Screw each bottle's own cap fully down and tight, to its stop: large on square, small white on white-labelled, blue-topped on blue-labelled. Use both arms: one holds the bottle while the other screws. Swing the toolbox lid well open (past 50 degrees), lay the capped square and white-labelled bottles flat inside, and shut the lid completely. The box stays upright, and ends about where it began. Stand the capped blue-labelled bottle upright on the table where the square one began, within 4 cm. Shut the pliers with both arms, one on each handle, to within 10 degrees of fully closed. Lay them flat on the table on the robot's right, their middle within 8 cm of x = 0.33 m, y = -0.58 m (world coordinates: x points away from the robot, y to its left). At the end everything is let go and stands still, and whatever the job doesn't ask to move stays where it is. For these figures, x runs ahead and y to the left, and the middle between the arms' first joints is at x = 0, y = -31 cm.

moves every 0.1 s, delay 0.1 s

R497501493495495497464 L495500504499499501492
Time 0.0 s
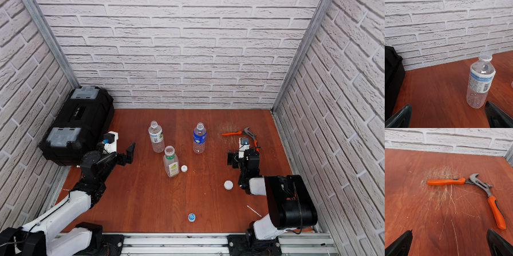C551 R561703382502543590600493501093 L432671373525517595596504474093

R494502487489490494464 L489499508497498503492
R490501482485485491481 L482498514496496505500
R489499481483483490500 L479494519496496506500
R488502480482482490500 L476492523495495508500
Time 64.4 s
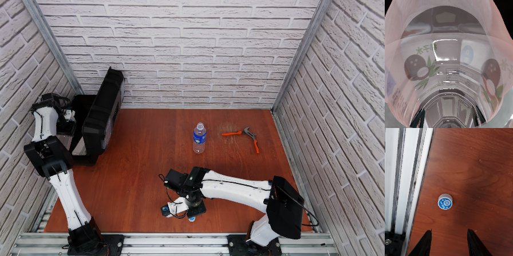C551 R503701310495600497466501594045 L347701403475596515597525504060

R502514496502492496500 L512535476483499494490
R503513496501492496500 L511532477484499494490
R503513496501493496500 L511531478484499494490
R503512495501493496500 L511531479484499494490
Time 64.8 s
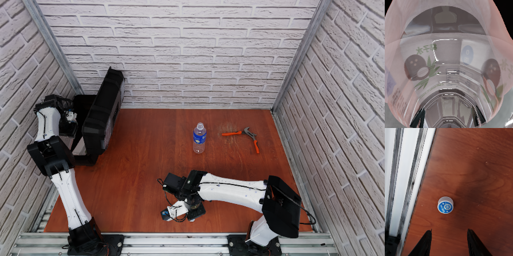C551 R503704310497600499461500592045 L347704402475596511597525503060

R504510495501494496500 L512530479485499494490
R503507496500495497500 L513528477485499493490
R504506497500496497500 L512525477486499494490
R504506497500497497500 L511524478487499494490
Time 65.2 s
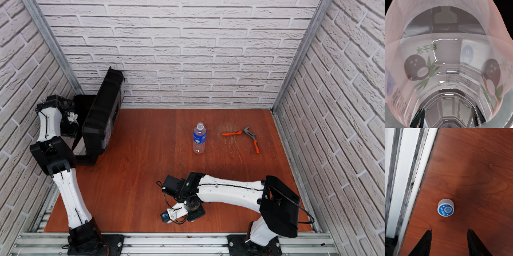C551 R503705310498600499459500591045 L347705403475596509597525502060

R505505497500497497500 L511525478487499494490
R505505497500497497500 L512525478487499493490
R504504497499497497500 L511524479488499494490
R503503498 L509519483490500495490
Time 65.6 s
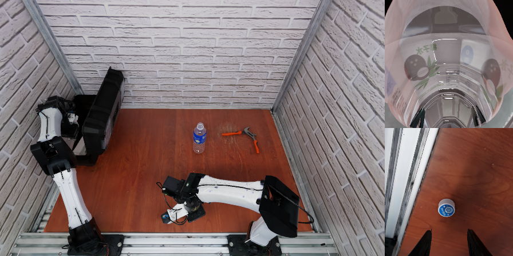C551 R503706309499600499457500590045 L348709400477597503597523502060

R502501499 L507509488493500497490
R502500499 L504502494497500498490
R502499499 L501498498
R502499499 L499497500
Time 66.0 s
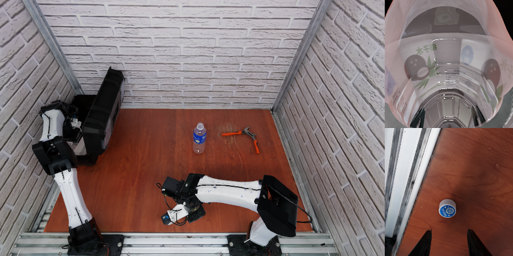C551 R503707309500600499456501590045 L350712397480598497598520500060

L499497502
L499497502
L499497502
L499497502
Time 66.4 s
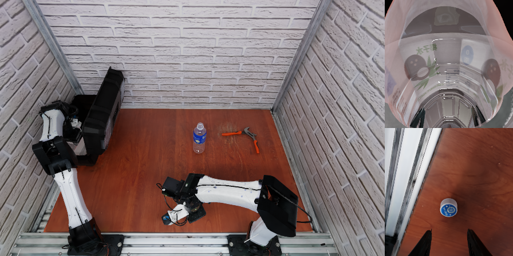C551 R504707309501600499456502590045 L350712397480598497598520500060

L499497502
L499497502
L499497502
L500497502
L500497501
L500497501
L499497501
L500497501
L500497501
R498511499 L500497501501500501514
R496523498501499501500 L499498501501500501511
R495531498 L499498500500500500508
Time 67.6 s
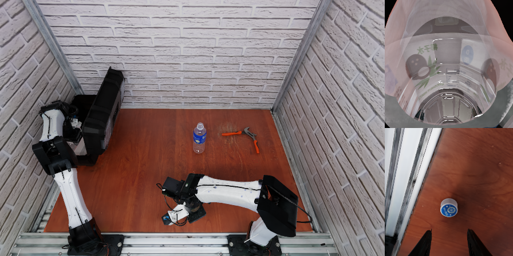C551 R504708308501600499456502590045 L350712397480598497598520501071

R494533499 L500498499
R492527502 L503487499502501500500
R491522503502501503500 L506478499504501500500
R492514503502501503500 L509466497507502500500
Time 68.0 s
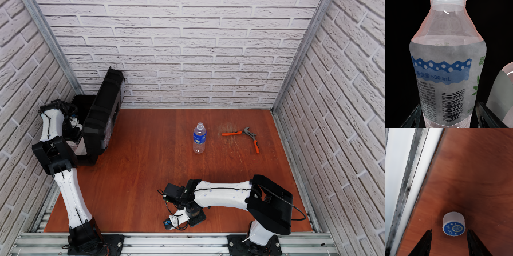C551 R505717307502600498455502589045 L350710397480598498598520501070

R494509503 L511455498510502500500
R495506502 L512451498512503500500
R497505502 L513458491515503499500
R498505501 L515468481517503497500
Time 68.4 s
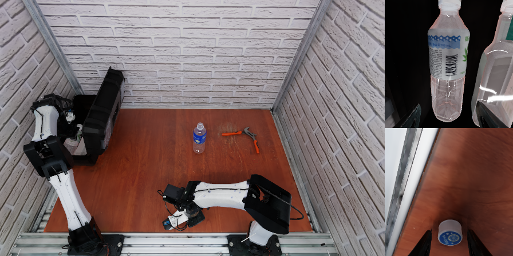C551 R503718308499600499455500589045 L353695395479597510598520502070

R499505501 L512478481516502497500
R500506501 L507477484521502498500
R500506501 L503478485523501498500
R500505500 L504485485520502498500
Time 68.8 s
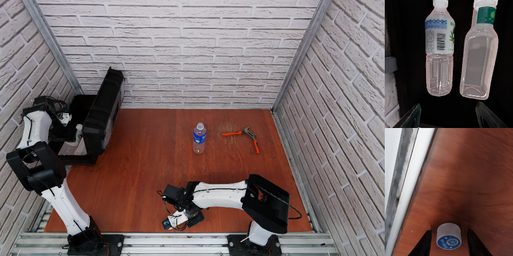C551 R503719308500600499455500589045 L359688385483596522599516504070

R500503500500500500471 L505480486521502498500
R500501500500500500471 L507478486523503498500
R500501500500500500484 L508483485520503498500
R500501500500500500488 L510481484521503498500
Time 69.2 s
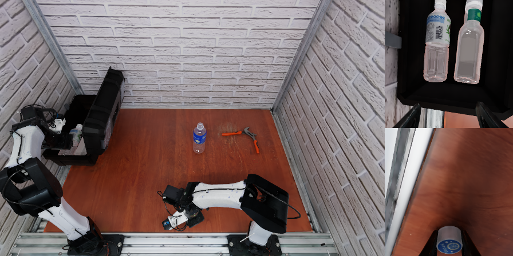C551 R503720308500600500455500589028 L363682373487590541599511508070

R500501500500500500488 L514480485523504499500
R500501500500500500488 L513487488519504499500
R500492500 L517486488521504500522
R501484500 L520486489523505500522
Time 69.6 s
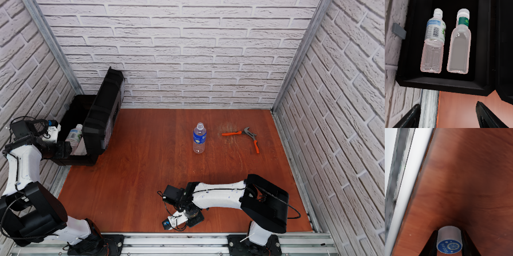C551 R503720308499600500455500589028 L368676366488581557599509509080

R500482500 L518491491519504500512
R499468501 L521489493520504501500
R496454502 L524489497521504502500
R496452502 L523495495519504501500
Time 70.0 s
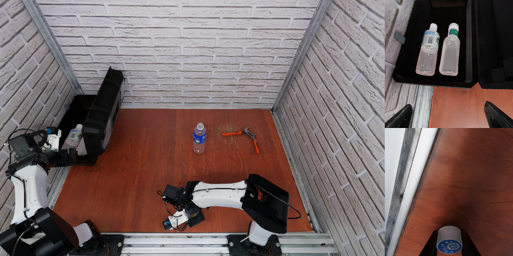C551 R503715308501600499455502589028 L376675359489570571599508508091

R499465501 L528494496520504502500
R504481498 L531494499522504503500
R505490498 L531497499519504503500
R502490499 L532495500520503504500
